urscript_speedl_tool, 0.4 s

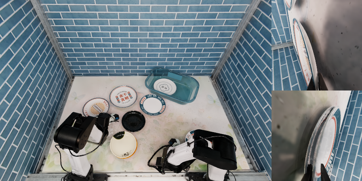R 314 847 263, 69 53 49, 42 -85 32, 14. L -236 857 487, -34 50 79, 19 87 -46, 5. Camera 878, 0 77 64, 100 0 0

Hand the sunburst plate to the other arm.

speedl(in_tool([-0.006, -0.009, -0.093, 0.03, -0.04, 0.03]), a=5) # right
rq_move(227) # right
speedl(in_tool([0.007, -0.044, -0.015, 0.06, 0.02, -0.02]), a=5) # left
rq_move(255) # left
